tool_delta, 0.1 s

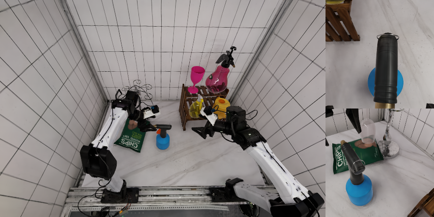R 193 570 400, -76 42 50, 53 -5 84, 92. L -42 628 434, 73 68 9, 9 4 -100, 81. Camera 894, 1 76 65, 100 -2 0

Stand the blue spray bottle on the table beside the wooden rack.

R493500498498498501501 L505507501496504500499
